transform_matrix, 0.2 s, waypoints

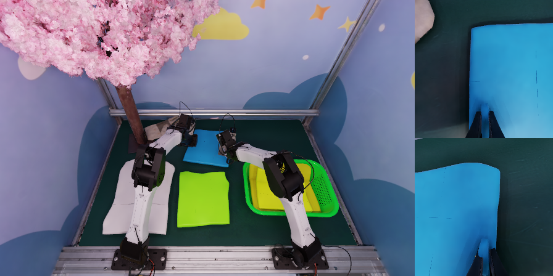R 509 -67 25, 65 -5 -75, -18 -98 -9, 9. L 554 132 25, 46 -22 -86, -24 -96 12, 9. Camera -120 54 879, 64 -1 -77, 0 -100 1
right matrix: 0.735 -0.178 0.654 0.509 -0.192 -0.980 -0.051 -0.067 0.650 -0.088 -0.755 0.025; gripper: 0.009
left matrix: 0.859 -0.236 0.455 0.554 -0.149 -0.964 -0.220 0.132 0.491 0.121 -0.863 0.025; gripper: 0.009

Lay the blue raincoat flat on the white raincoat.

right matrix: 0.740 -0.171 0.650 0.508 -0.220 -0.976 -0.007 -0.062 0.636 -0.138 -0.760 0.041; gripper: 0.000
left matrix: 0.870 -0.192 0.453 0.545 -0.094 -0.969 -0.230 0.132 0.483 0.158 -0.861 0.046; gripper: 0.000
